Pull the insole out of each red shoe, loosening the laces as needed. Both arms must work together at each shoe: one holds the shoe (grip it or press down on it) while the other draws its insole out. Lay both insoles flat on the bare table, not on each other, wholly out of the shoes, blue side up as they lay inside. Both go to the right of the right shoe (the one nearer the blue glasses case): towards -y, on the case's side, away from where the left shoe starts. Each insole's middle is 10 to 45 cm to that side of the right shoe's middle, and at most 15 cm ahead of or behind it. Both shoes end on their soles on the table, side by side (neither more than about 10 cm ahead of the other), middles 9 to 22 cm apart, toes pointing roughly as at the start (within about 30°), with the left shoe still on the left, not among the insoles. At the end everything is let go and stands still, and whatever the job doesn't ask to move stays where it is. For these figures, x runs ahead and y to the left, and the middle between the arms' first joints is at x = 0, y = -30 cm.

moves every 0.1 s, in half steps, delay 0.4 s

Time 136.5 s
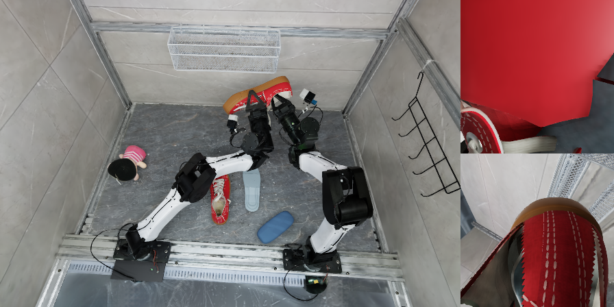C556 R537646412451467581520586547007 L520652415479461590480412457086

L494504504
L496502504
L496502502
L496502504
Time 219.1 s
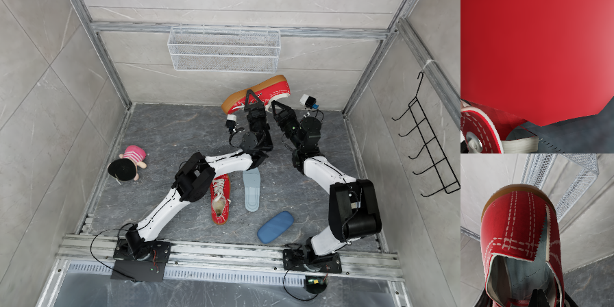C556 R539651409453482587533587536000 L519652416476462589480412457086

R498492500 L504508502
L502508502
L502508502
L502508502
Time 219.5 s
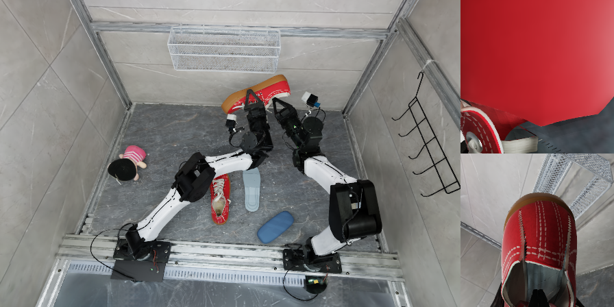C556 R539648409453479586533586539000 L519651416476462589480412457086

L504508502
L502508502
R496504508502496508500 L502508502
R493506514505490518500 L502508502
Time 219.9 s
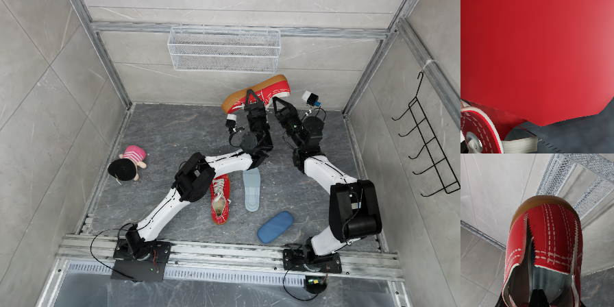C556 R539647409453479586533586539000 L519651416477462589480412457086

R493510516505490518523 L502508502
R493516516501492514523 L502508502
R494508508498496508517 L502508502
R494502504498498506500 L504508500
R493506512 L504508500
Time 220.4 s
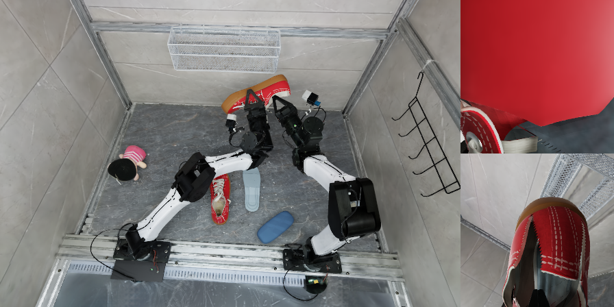C556 R538647410452474584527586542006 L519651416477462589480412457086

R491508521 L504508500
R491508525 L504506500
R490508527 L506508500
R489508521 L506508498
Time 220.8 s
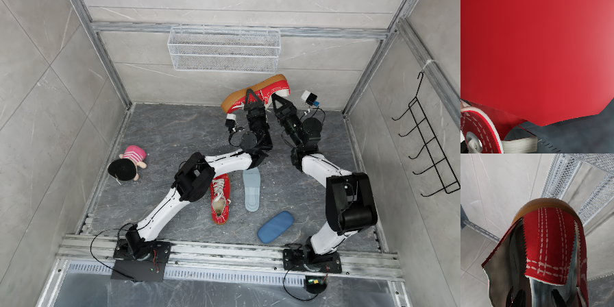C556 R538647410452472583524587543022 L518651416476462589481412457086

R489510521494500500500 L508508498
R489510519494500500500 L508508498
R489510521492502500500 L508508498
R491510521494502500500 L508508498
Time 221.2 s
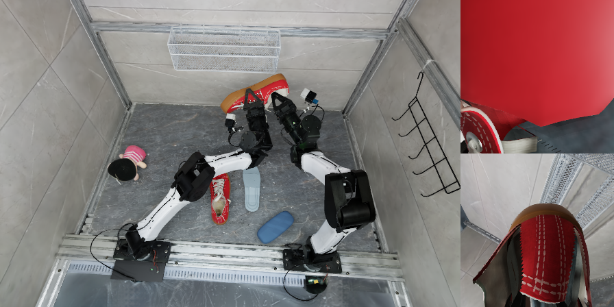C556 R538646413451471583523587544022 L518651417476462589480412457086

R491512517494502500500 L508508498
R491512515 L508508498
R493512512 L508506498
R493512510 L508506498
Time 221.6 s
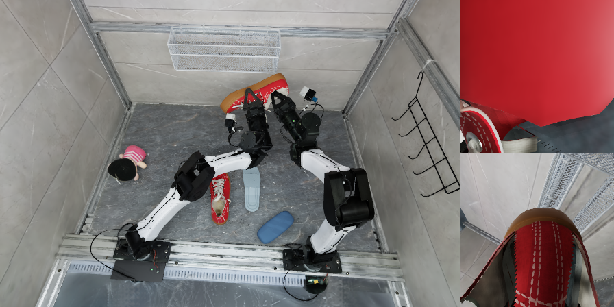C556 R537646414451473583523587543022 L518651417476462589480412457086

R493510510 L508506498
R493512510 L506506498
R492510508 L506506498
R492510504 L506504498
R494508502 L504504498
R494506500 L504502498
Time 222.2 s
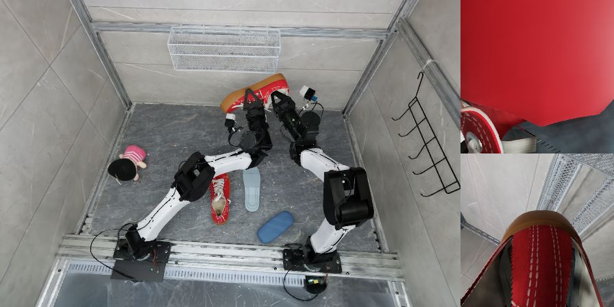C556 R537646416452473583524587542022 L518651417476462589480412457086

R494506500 L502502500
R494506500 L502502500
R496504498
R496508500496498498500
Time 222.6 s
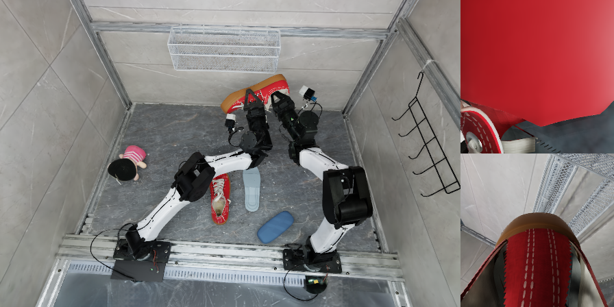C556 R537647416453473584524588541022 L518652416476462589481412457086

R498512502492500498500
R498516504490500497500
R500520506488502497500
R500520506488502497494
R502520506488502497494
R502516504492502496500
R504514502494502496500 L496494500
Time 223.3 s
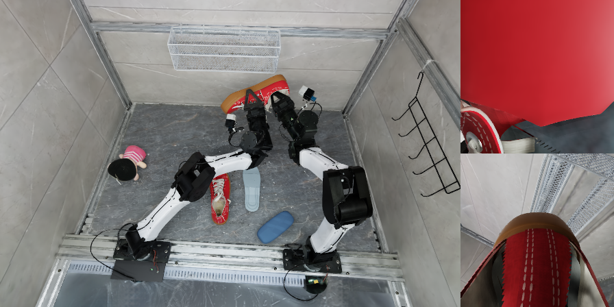C556 R537648417453475585524589539022 L518652417476463590482411458086

R504512502496502498492 L496492500
R506512502496502498492 L496492500
R506512502 L496492500
R506514502 L496492500
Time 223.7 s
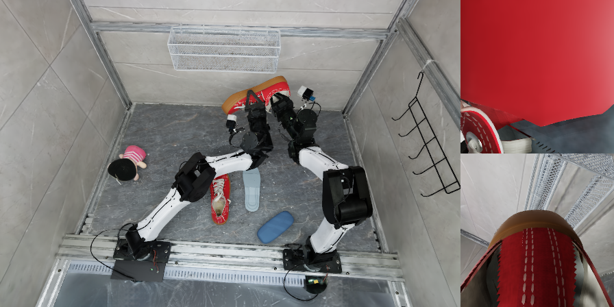C556 R537649418454478586525590536017 L519653416477463590482411459086

R506514502 L496492500
R506514502 L496492500
R506512502 L496492500
R506512502 L496492500
